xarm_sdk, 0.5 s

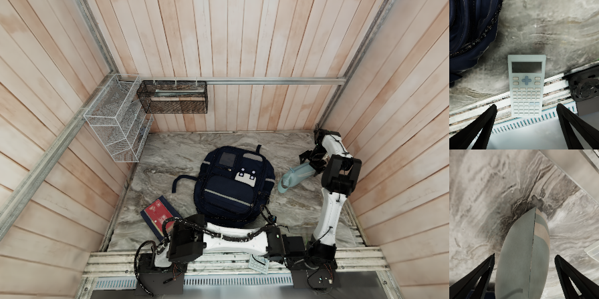R 429 -418 36, -6 5 -100, -86 -50 3, 91. L 37 -103 76, 19 -7 -98, -34 -94 0, 93. Camera -117 52 888, 63 -1 -78, -2 -100 0
right.set_servo_cartesian([429.2, -418.1, 35.8, 178.4, 4.4, -60.0])
right.set_gripper_position(832)
left.set_servo_cartesian([37.1, -103.0, 76.0, -180.0, -11.8, -20.1])
left.set_gripper_position(846)

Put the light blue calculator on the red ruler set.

right.set_servo_cartesian([430.6, -417.3, 50.4, 178.8, 4.2, -59.9])
right.set_gripper_position(850)
left.set_servo_cartesian([38.5, -106.0, 31.8, -179.8, -12.0, -20.2])
left.set_gripper_position(850)
